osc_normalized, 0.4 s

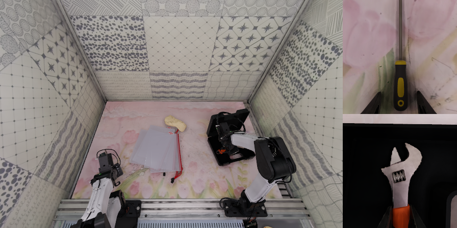R 322 -319 22, 25 -45 -86, -94 -33 -10, 24. L 176 384 15, 41 26 -88, 54 -84 0, 50. Camera -117 60 881, 64 -1 -77, 0 -100 0

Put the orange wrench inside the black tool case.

[0.006, -0.002, 0.004, 0.000, 0.000, 0.000, 1.00, -0.002, 0.003, -0.002, 0.000, 0.000, 0.000, -0.08]
